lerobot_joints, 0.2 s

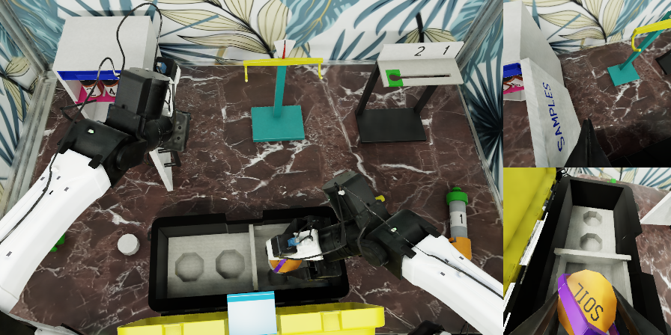R joints 34 70 45 -38 -37 -57, 173 -67 133, -4 71 -70, 99 14 9, 60. L joints -25 90 82 -37 -8 -8, 412 140 228, 67 -17 -72, -24 -97 0, 0. Camera -3 -2 843, 45 0 -89, -1 -100 0
{"right_j1.pos": 34.1, "right_j2.pos": 69.5, "right_j3.pos": 45.1, "right_j4.pos": -37.7, "right_j5.pos": -37.0, "right_j6.pos": -57.2, "right_grip.pos": 64, "left_j1.pos": -25.0, "left_j2.pos": 90.5, "left_j3.pos": 82.1, "left_j4.pos": -37.1, "left_j5.pos": -8.3, "left_j6.pos": -8.3, "left_grip.pos": 0}

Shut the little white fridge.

{"right_j1.pos": 34.2, "right_j2.pos": 70.7, "right_j3.pos": 45.3, "right_j4.pos": -37.8, "right_j5.pos": -37.2, "right_j6.pos": -57.1, "right_grip.pos": 56, "left_j1.pos": -23.7, "left_j2.pos": 89.1, "left_j3.pos": 80.8, "left_j4.pos": -36.9, "left_j5.pos": -7.4, "left_j6.pos": -7.2, "left_grip.pos": 0}
